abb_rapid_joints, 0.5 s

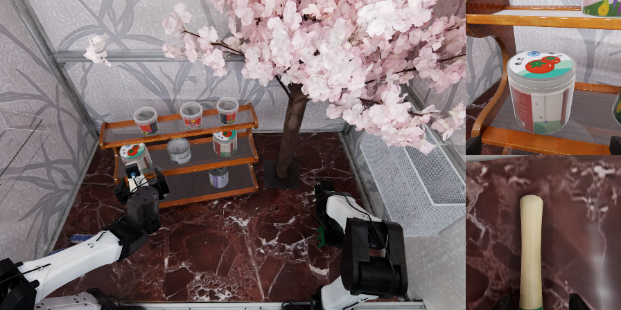R joints -7 90 47 -49 30 91, 222 -415 37, -9 -49 -87, -99 14 3, 46. L joints -35 72 34 23 -57 -12, 349 225 223, 92 36 -15, 37 -93 0, 93. Camera -112 -58 887, 63 0 -77, -1 -100 0
T_ROB_R: MoveAbsJ [-6.5,90.2,46.6,-48.6,29.6,91.1], vmax, fine, tool0;
T_ROB_R: g_MoveTo 46.2;
T_ROB_L: MoveAbsJ [-35.4,71.8,34.0,22.9,-56.9,-12.5], vmax, fine, tool0;
T_ROB_L: g_MoveTo 93.4;

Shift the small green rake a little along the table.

T_ROB_R: MoveAbsJ [-8.0,90.6,44.2,-42.7,29.6,87.8], vmax, fine, tool0;
T_ROB_R: g_MoveTo 34.3;
T_ROB_L: MoveAbsJ [-35.4,71.8,34.0,23.0,-56.9,-12.5], vmax, fine, tool0;
